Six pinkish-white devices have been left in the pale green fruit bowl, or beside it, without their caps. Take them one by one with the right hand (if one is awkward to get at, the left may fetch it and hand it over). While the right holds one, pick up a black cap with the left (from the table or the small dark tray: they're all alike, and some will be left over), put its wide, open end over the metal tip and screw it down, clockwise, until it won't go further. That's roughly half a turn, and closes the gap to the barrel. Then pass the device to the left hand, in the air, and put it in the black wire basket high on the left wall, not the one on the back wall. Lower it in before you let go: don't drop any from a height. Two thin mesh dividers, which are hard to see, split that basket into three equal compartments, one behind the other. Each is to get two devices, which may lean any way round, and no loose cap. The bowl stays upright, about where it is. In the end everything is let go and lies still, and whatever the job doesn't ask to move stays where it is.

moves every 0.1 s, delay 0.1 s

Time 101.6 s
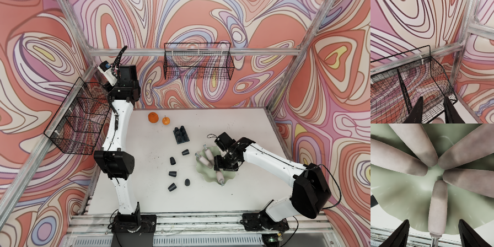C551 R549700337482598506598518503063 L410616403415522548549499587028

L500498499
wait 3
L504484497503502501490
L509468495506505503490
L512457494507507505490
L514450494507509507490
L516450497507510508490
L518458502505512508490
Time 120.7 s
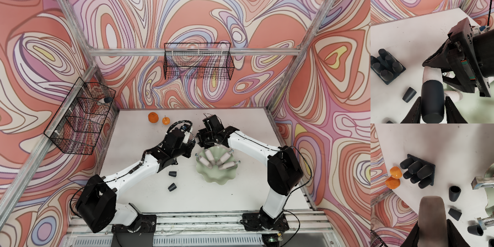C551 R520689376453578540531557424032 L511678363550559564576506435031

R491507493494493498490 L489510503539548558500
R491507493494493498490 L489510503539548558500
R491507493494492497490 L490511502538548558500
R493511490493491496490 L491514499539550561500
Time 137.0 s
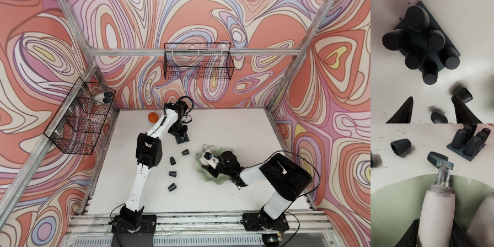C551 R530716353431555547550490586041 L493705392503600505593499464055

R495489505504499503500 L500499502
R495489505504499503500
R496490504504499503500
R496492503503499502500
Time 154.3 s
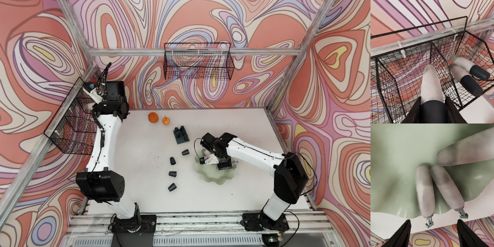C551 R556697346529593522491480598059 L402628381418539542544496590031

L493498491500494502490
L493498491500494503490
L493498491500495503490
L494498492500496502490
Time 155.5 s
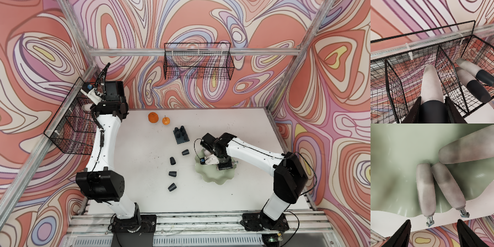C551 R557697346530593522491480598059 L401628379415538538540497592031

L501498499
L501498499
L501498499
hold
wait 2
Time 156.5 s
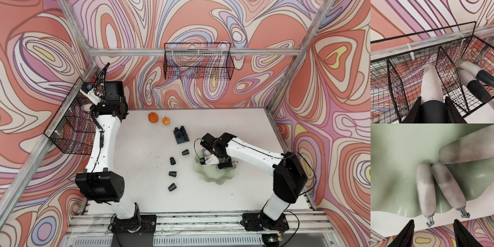C551 R557699347532593519491483598041 L400628377415539537538495592031

R517532496487498490500 L482541522500492486490
R511524498490498493500 L484543522498492486490
R505517501494498496500 L487540518496493487490
R503514500495498497500 L491531514497495489490
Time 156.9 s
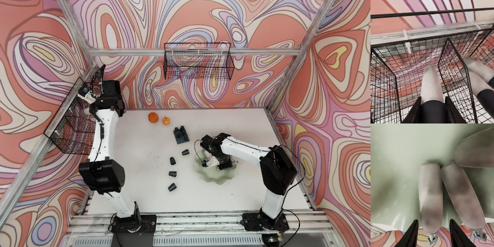C551 R561708347540591510490494599040 L394638382417548528528492596031

R503514500495499497500 L493525512498496491490
R504516499494499496500 L495518510498497494490
R504517498494499495500 L497513509498499496490
R502512498496499497500 L499508506498500498515
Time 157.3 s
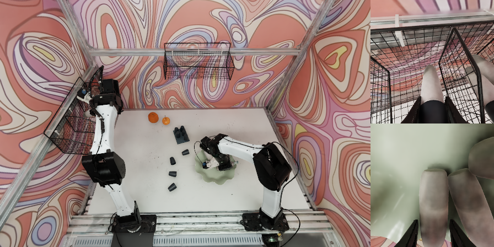C551 R563713346544590504491500600040 L392642384419553525523491597031

R501506499497499498500 L500504503498501500515
R501502499 L500504503499501500514
R502501499 L500504503
R502501498 L505492501501503504500
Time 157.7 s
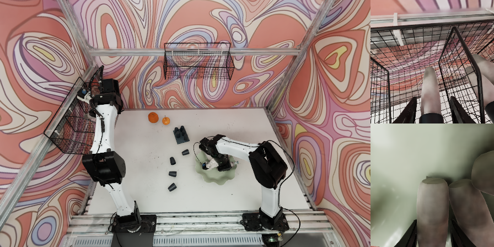C551 R562714347545589504491501600040 L392642384419553525523490597045

R502500498 L511480499503505508500
R502500498 L525470490504511511500
R502500498 L538461483506516514500
R502500497 L556464475506525512500
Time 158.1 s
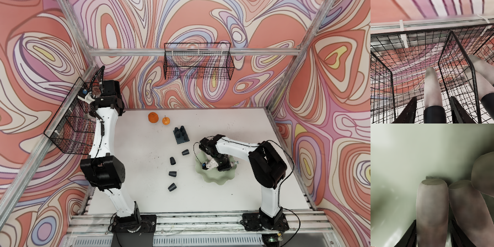C551 R562714347545589503490501600040 L400635379418545536535490593045

R502500497 L566469472506530509500
R502500497 L575487479502535505500
R502500497 L583505491498539501500
R502500497 L584541515488537495510
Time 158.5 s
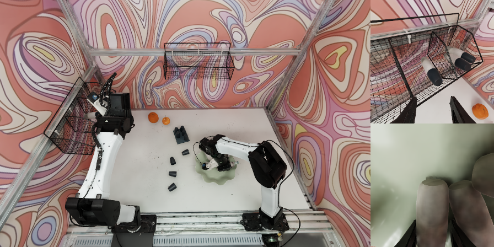C551 R562714347545589503490502599040 L423629368433539564564486575047

R502500498 L583569532479533491510
R502500498 L580571541478530489506
L581566540479528487500
L580559533481525486500
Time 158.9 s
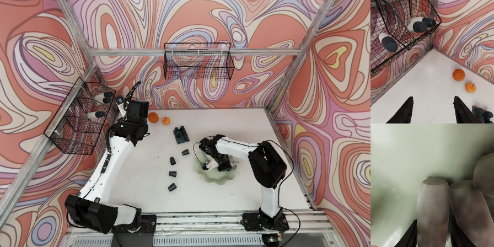C551 R563714346546589503490502599040 L443645377454554570581493558054

L580553529482523485500
L580553528481521485500
L579556526479520486500
L579559523477518486500
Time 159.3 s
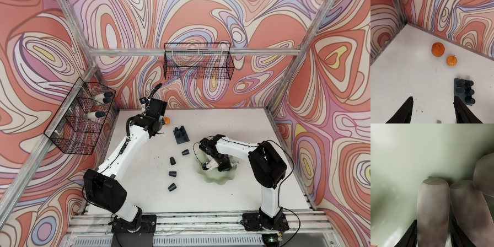C551 R563714346546589503490502599040 L465660386476571566590491542054

L578560520476517487500
L577561516474515487500
L575562512472513488500
L569564512473511491500
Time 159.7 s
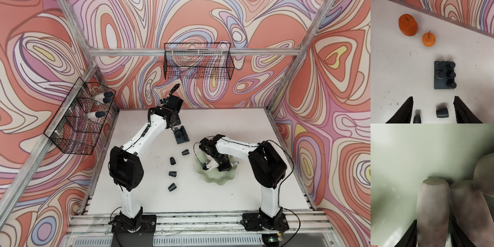C551 R563714346546589503490502599040 L487676396493585552594489532055

L563567511473509493500
L544572506476506498500
L528577500478504501500
L511565487481503503500
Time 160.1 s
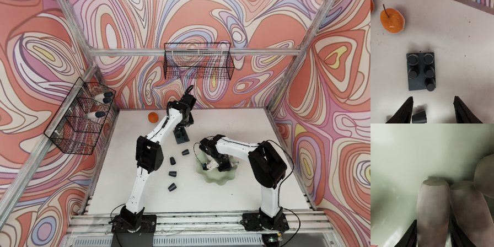C551 R563714346546589502490503599040 L502694404499593536595490528055

L506547484485502502500
L505527486490502501500
L505520488492502500500
L505520488492502500500
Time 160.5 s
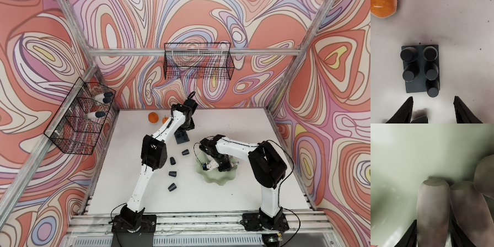C551 R563714346546589502490503599040 L502701402497595530596494528055

L506520489493502500500
L505520489493501500500
L505519489493501500500
L505517491494501500500
L504514493495501500500
L503511494496501501500
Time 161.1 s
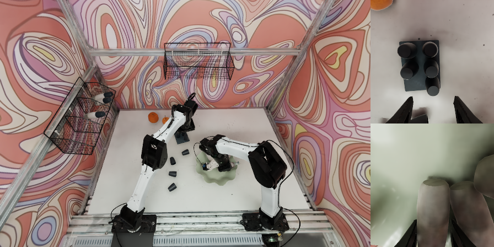C551 R563714346546589502490503599040 L503705400498597525596495528055

L501506497
hold
L500497501
L500496503
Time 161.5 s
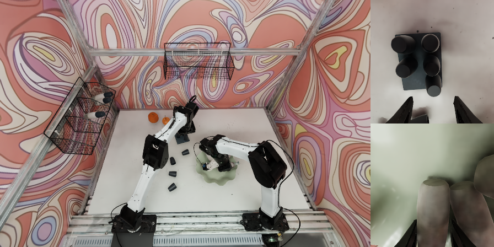C551 R563714346546589502490503599040 L503707399497597523596497528055

L500496503
L500495503
L500496502
L500497502
L500498501
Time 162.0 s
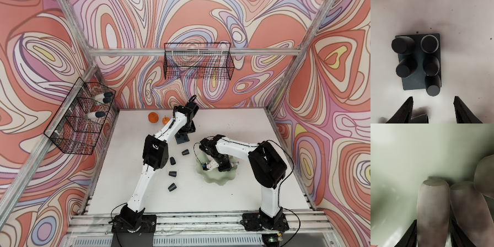C551 R563714346546589502490503599040 L503706399497597523596496528055

L499498501
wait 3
R499500501500500500460 L501505503500496499500
R499500500500500500460 L502511505500492498500
R499500501501500500468 L502521505498493499500
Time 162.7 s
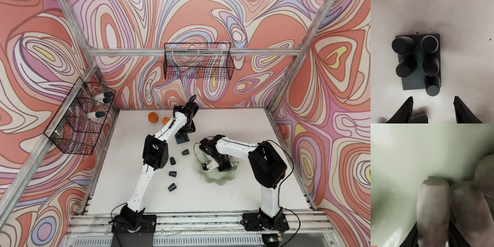C551 R563714346546589502490503599033 L503706400498597524595495530055

R499500501501500500468 L501530503496496501500
R499500501500500500468 L500533501495498502500
L499530500496499502500
R497491499505501504490 L500518501
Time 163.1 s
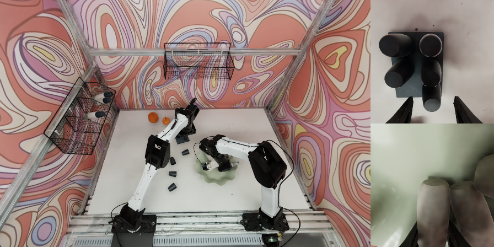C551 R563714346546589502490503599033 L503715400495598519594499533055

R494481497509502507490 L500508502
R482462501517508517490 L499506500499500501460
R469444508524513526490 L498507498498500501460
R461444515526528534490 L498507497498500501465
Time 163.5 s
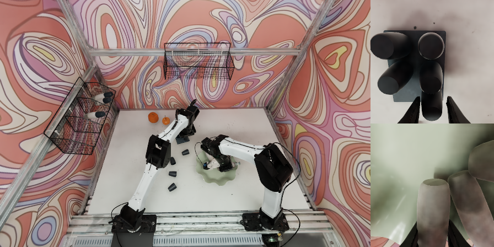C551 R560704345534593512498488599033 L504716400495598519594498533031

R459452520525542539490 L498507497498500501471
R458466524519551542490 L499491499501500499471
R458473525515554543490 L500476502505500497471
R460480525510556543490 L504454506511498493490
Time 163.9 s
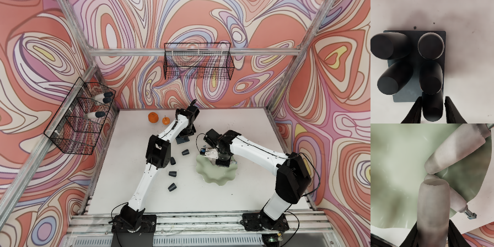C551 R553697348513598516540480589033 L504716400495598519594498533031

R459483524508557543490 L507432511517496489490
R457480526505557545490 L506413503526485481490
R455477528504556546490 L504405492532475474490
R454474530500555548490 L498414465530466467490
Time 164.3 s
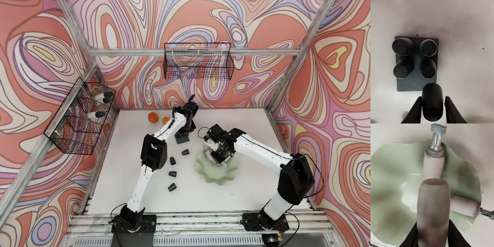C551 R545696352490598518585499553033 L502700396502595532589484542031

R452470532499554550490 L499420455531461460490
R451467534495552551490 L497432445527460454490
R451463534493550553490 L494439441523461451490
R449468536488548552490 L494440443519465447490
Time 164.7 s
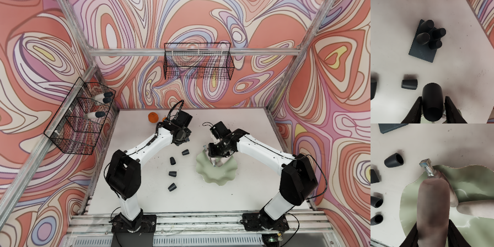C551 R536695357466591522594535501033 L499682373516582556558447562031

R449474536484546552490 L494440442517469444490
R449469537481542553490 L498445451514477445490
R449467537479538554490 L502451458513484448490
R452464536479532551490 L509481485506491468490
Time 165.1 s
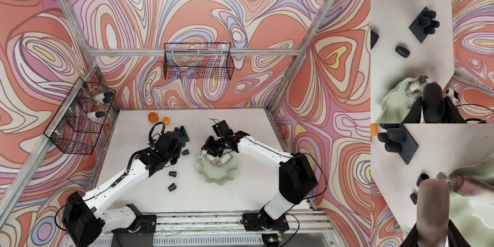C551 R527693364442578525562561451033 L496668352536559572508421561031

R455460536480526548490 L513509505499496486490
R464465530488517536490 L512513514498498495490
R474471523495510525490 L509510510
R482473517501505517490 L506495504503501495490
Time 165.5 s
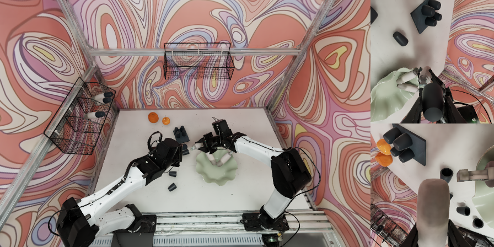C551 R519692369428565526527560425033 L499673352537560571500424565031

R485474515505502513490 L504488503505501494490
R487475514507500511490 L504489503505501494490
R488477514509499509490 L503491502504501496490
R489477513509499509490 L502495502503501497490
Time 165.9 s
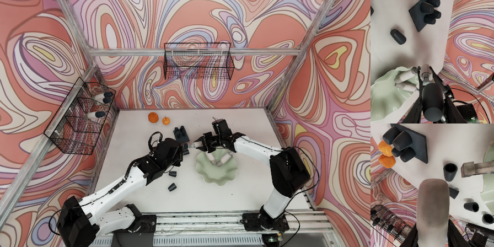C551 R518691370426563526523559422033 L500670353540556573497421562031

R489478514510499508490 L500498501
R490479513509499508490
R492482512508499506490
R494485510507499505490
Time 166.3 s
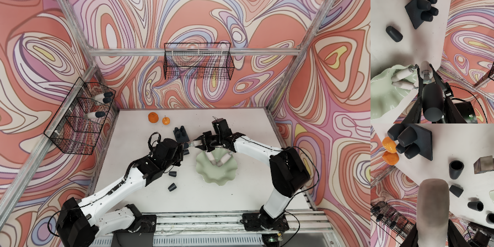C551 R516688371423558527520562425033 L500670353542554573496421561031

R495487508506500503490
R496490506504500502490
R497493503503500501490
R499496501
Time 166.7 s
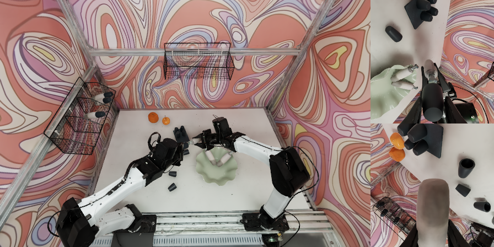C551 R515685373422555529519566427033 L500670353541554573496421561031

hold
hold
hold
L505497510499499501505
L511494520499498501500
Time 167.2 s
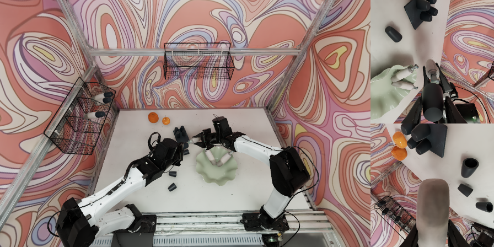C551 R515685373422555530519566427033 L501670354541555573497421561031

L513502520497498502500
L511509515496499503500
L506507508497499502500
L504501505
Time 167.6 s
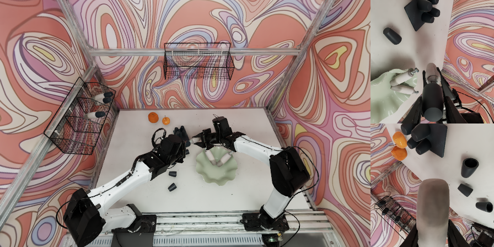C551 R515685373422555530519566427033 L503674357538559571499423564031

L503496505
L503494504
L503494504
L503494504
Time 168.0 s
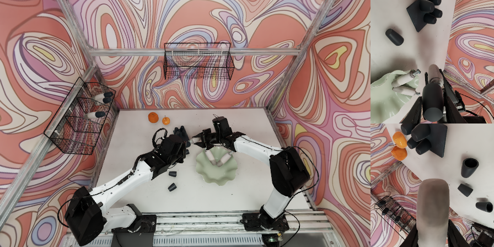C551 R515685373422555530519566427033 L503674358538559571499423564031

L502496503
hold
hold
hold
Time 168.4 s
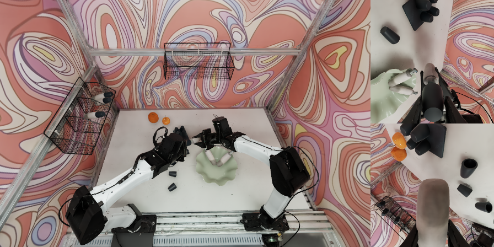C551 R515686373422555530519566427033 L504673358539558571498423564031

hold
hold
hold
L504505506499500502500
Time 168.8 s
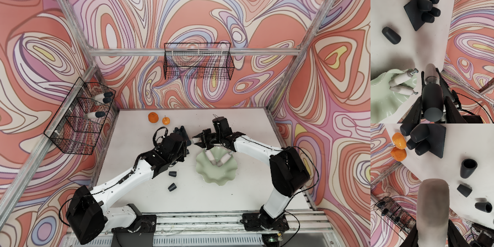C551 R515686373422555530519566427033 L504673358538559571498423564031

L509509511497500503500
L511511512497500503500
L509511510497500503500
L506508507
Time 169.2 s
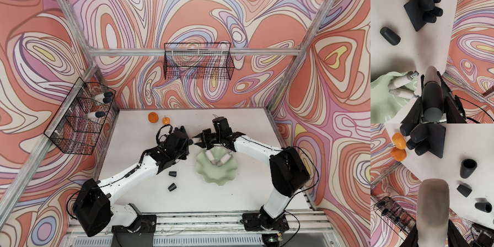C551 R515686373422555530519566427033 L507676362536562569500426567031

L506507507499500502500
R499498499 L504506504
R497498498 L502505502
R495498496500497502490 L500504500500500501514
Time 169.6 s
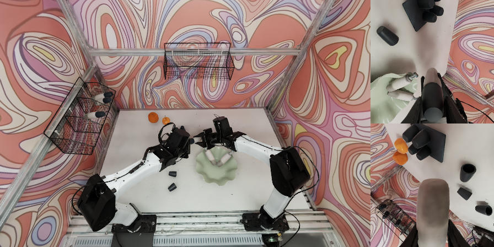C551 R517686375424556532518566427033 L508676364536563569501426567031

R495497496500497502490 L500502499500500500511
R496498496 L500502495499502498506
R498499499 L500502491499505496500
R500499502 L502503491497507492500
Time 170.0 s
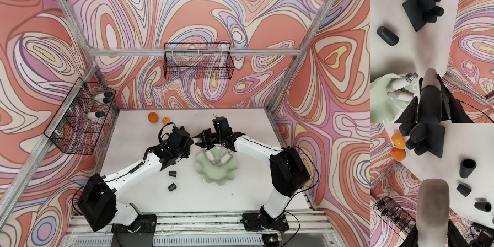C551 R515686373422555529519565427033 L508677363536563568501426568042

R501499502 L503503491496509490500
R501499502 L504503493496510488500
R501499502 L506503493496511487500
R501500502 L507499494498511486500
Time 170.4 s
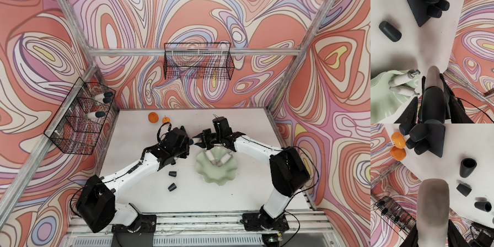C551 R515686373422555529519566427033 L508678363545563563498430571042

R501500502 L507493496499510486500
R501500502 L506491497501508489500
L503491497501505492500
L502494496501504495500
